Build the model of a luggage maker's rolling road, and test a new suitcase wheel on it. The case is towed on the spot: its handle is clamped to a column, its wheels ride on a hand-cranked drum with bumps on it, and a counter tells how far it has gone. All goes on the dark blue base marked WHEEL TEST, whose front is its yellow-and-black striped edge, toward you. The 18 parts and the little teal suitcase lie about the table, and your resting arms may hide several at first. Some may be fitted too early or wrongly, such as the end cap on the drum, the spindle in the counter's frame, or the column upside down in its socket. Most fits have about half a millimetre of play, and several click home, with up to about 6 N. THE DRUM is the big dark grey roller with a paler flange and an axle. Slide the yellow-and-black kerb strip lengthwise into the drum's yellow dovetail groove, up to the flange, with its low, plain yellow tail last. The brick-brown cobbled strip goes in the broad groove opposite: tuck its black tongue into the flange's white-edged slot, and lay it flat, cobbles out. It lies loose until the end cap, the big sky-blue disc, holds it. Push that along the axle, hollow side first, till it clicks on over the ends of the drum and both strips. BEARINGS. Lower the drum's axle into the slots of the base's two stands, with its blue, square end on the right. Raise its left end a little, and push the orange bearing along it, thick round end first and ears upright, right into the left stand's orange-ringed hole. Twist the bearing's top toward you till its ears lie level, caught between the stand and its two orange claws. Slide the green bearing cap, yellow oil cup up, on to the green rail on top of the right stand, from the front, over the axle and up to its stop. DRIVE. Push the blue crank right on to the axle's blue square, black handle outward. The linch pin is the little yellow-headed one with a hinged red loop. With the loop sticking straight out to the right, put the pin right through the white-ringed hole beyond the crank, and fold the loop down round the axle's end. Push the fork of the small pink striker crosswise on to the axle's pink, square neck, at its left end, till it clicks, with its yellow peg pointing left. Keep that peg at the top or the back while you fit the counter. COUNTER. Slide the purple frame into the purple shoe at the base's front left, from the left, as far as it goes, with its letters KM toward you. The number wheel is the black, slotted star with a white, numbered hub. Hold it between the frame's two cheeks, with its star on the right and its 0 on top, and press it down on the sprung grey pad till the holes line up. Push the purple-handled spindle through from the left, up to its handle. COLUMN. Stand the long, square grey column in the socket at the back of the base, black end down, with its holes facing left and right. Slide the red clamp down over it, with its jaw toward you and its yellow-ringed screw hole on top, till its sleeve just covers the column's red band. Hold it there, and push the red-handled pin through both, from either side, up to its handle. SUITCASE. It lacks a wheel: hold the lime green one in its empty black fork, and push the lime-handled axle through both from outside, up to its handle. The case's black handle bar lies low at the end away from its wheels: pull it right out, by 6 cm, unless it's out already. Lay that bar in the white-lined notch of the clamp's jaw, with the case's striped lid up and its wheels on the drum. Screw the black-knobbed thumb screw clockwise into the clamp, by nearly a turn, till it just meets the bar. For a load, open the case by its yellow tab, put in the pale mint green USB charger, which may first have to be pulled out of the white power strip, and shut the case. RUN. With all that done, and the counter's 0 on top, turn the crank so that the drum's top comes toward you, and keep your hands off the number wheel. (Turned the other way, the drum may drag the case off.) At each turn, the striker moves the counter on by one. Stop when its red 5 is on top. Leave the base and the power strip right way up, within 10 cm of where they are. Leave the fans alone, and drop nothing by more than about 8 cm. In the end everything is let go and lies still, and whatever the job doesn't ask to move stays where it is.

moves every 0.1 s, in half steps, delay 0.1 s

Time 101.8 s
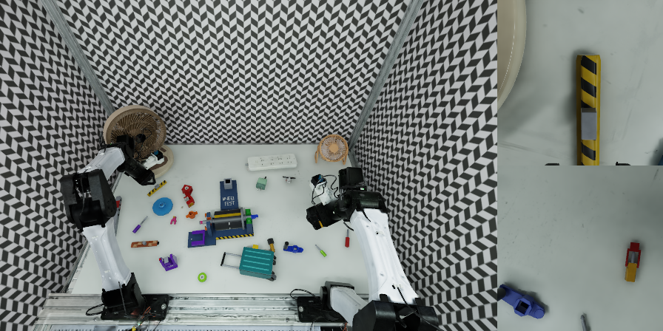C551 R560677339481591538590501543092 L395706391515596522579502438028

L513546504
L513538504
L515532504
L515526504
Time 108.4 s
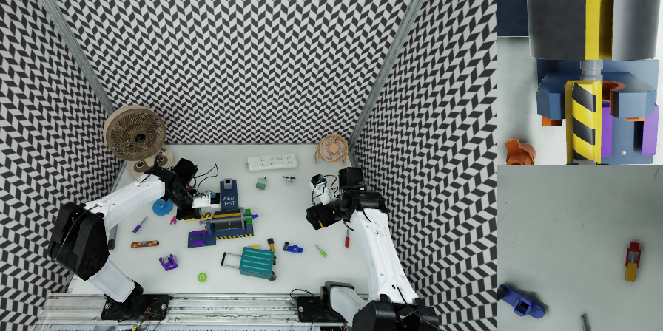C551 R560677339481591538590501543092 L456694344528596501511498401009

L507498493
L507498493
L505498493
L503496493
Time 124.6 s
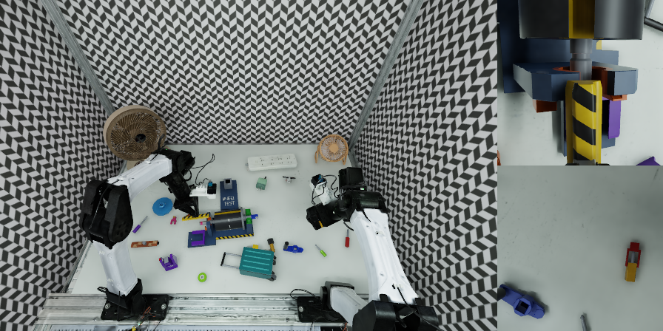C551 R560677339481591538590501543092 L453694345533589469512463408009

L526504508
L526504508
L521506507
L517508505
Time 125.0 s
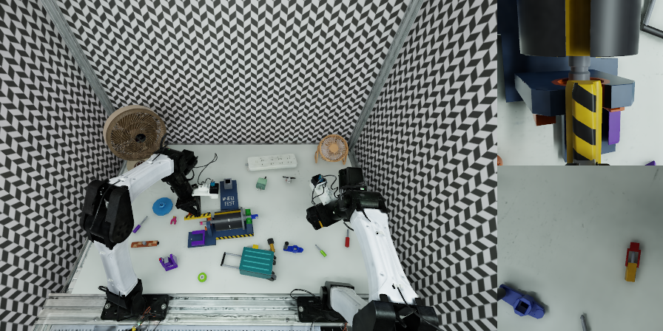C551 R560677339481591538590501543092 L455693345533590470511465407009

L513510506
L513510506
L513510506
L511510504
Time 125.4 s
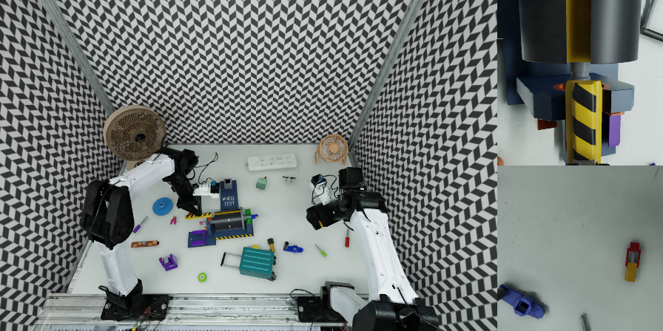C551 R560677339481591538590501543092 L456693345533590470511465407009

L506512501
L502508502
hold
hold
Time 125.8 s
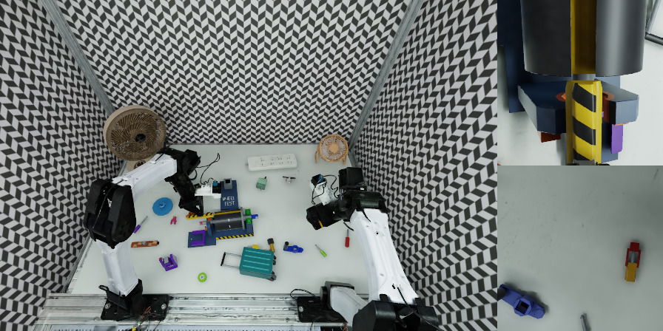C551 R560677339481591538590501543092 L457694346533589470511465407009

hold
hold
L500502500
L502502500
L504502499
L506502499
L504502499
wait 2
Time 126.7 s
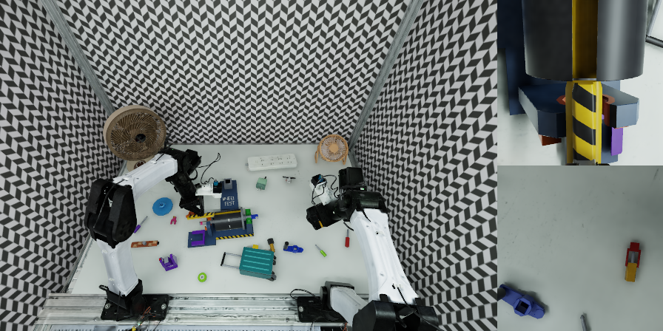C551 R560677339481591538590501543092 L458694346533590470511465407009

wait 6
L502502500
L500502500
L502504498
L502506498
L502506498
L502506498
L502506498
L502506498
L502506498
L502506498
L502506498
L502506498
L502504500
L502502500
L504504499
L506504499
L512504500
L518504501
L520502501499502496491
L522502501
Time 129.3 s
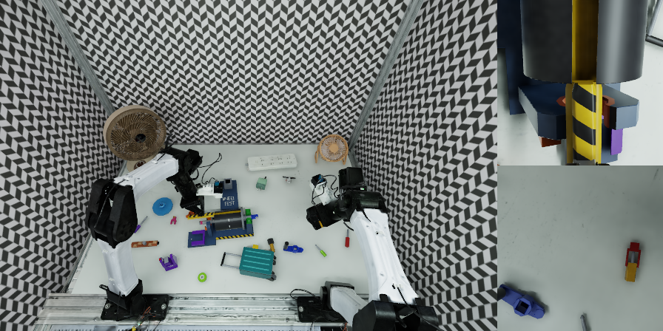C551 R560677339481591538590501543092 L459693346532590470511465407009

L519502503
L515504506
L517502505
L517502507
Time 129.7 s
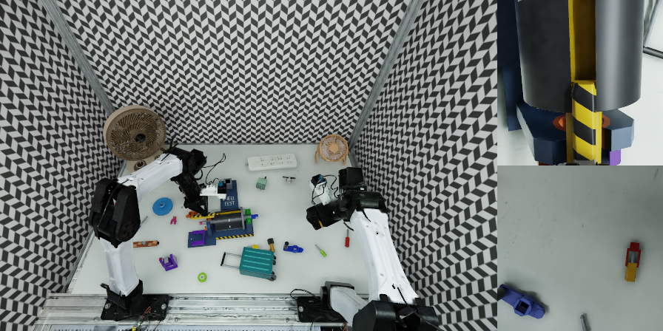C551 R560677339481591538590501543092 L462693346532590469509465407009

L517502505
L517502505
L517502505
L517502507
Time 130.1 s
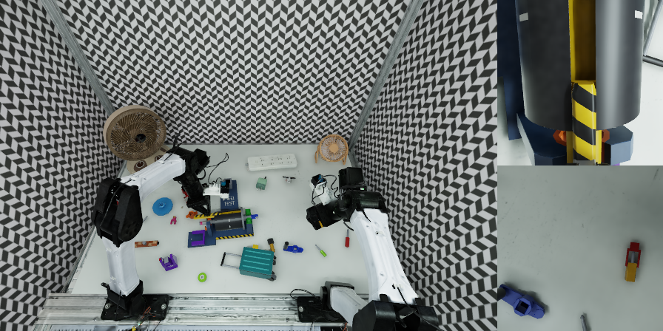C551 R560677339481591538590501543092 L464693346532590469510464407009

L519502507
L521502505
L519502505
L519502505
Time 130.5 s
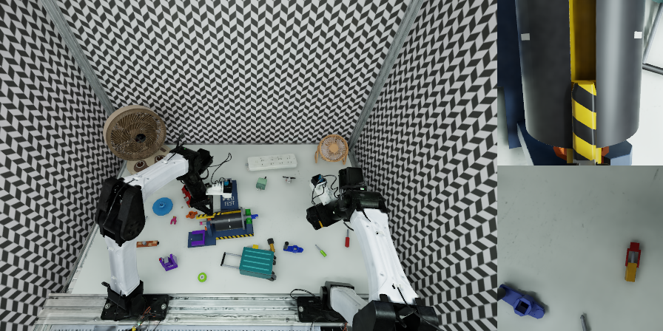C551 R560677339481591538590501543092 L466693346531590469510464407009

L521502507
L521500505
L521500505
L523500505
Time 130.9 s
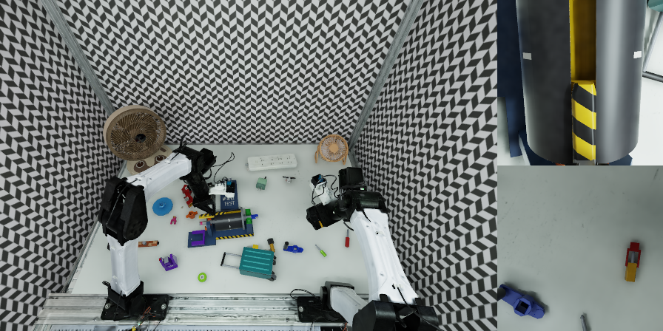C551 R560677339481591538590501543092 L468693346531590469511464407009

L521500505
L523500505
L523500505
L523500505
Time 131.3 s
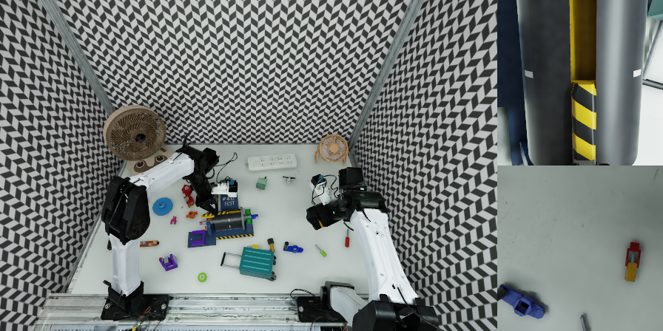C551 R560677339481591538590501543092 L471693347531590469511465407009

L523500505
L523500503
L521500503
L521500503
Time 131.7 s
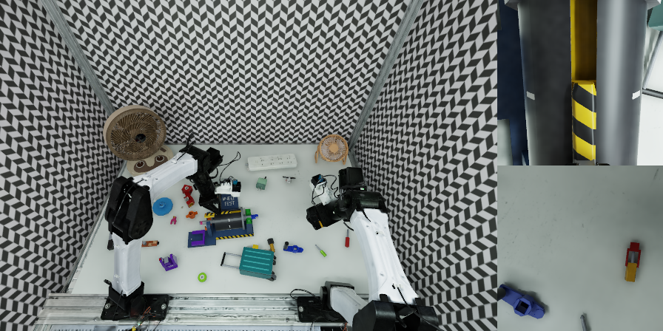C551 R560677339481591538590501543092 L474693347531590469511465407009

L523500503
L521500503
L521500503
L521500503
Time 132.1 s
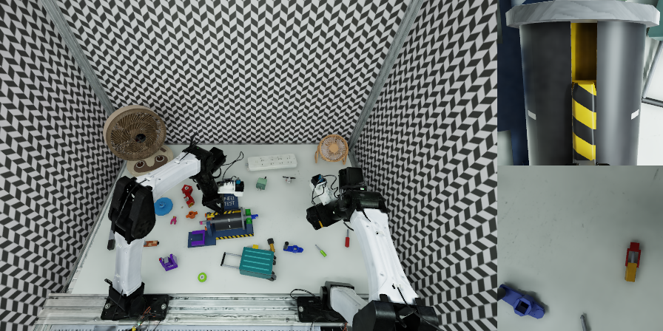C551 R560677339481591538590501543092 L476693348531590470510465407009

L519500503
L519500503
L519498503
L517498503
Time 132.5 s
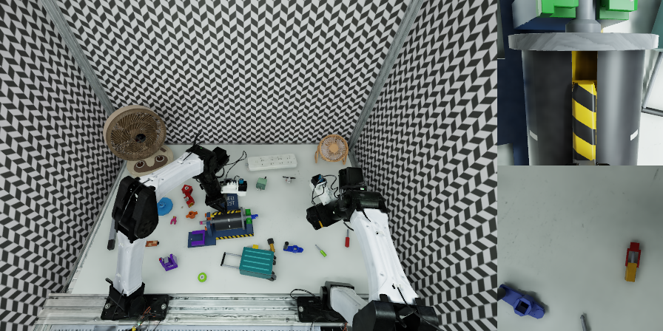C551 R560677339481591538590501543092 L479693348532590470510465407009

L517498503
L512498502
L510498502
L509498503
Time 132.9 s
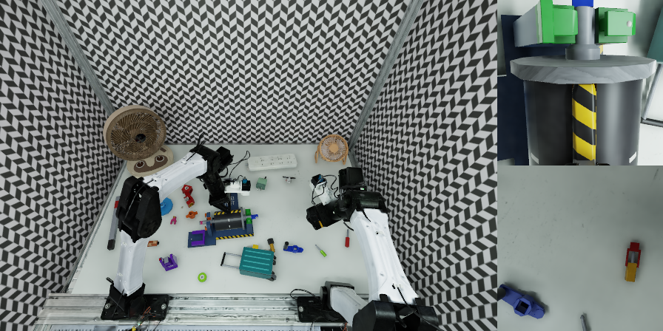C551 R560677339481591538590501543092 L482693348533590470509465407009

L511496504501498496491
L517494503503500493491
L516494501503500493491
L519492503503500491491
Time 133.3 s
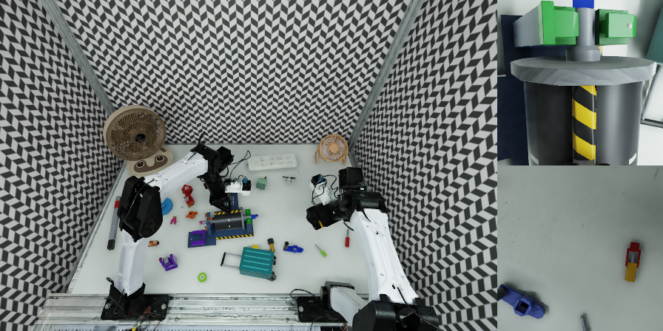C551 R560677339481591538590501543092 L482693349532590469510465407009

L523490505504500489491
L527488504504502489491
L531486505506502487491
L533484507506502485491
L537484506505502483491
L542482508507502481491
L544480507507502479491
L544480507507502479491
L544480507507502479491
L544480507507502479491
L544480507507502479491
L544480507507502479491
L544480507507502479491
L544480507507502479491
L544480507507502479491
L525490504503502491491
L506500501500500502491
L508498497508500501491
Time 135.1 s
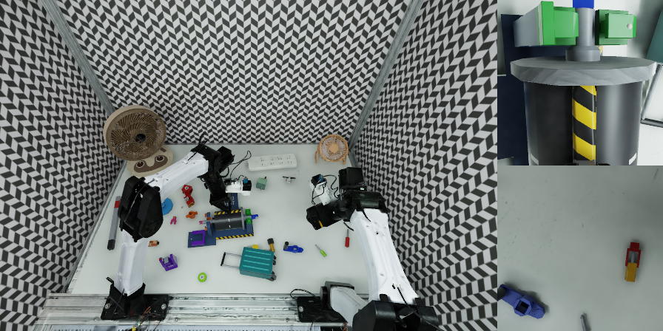C551 R560677339481591538590501543092 L482693349531590469510465407009

L507498495516498500491
L509498491531498501491
L510498488541498504491
L510498486549498504491
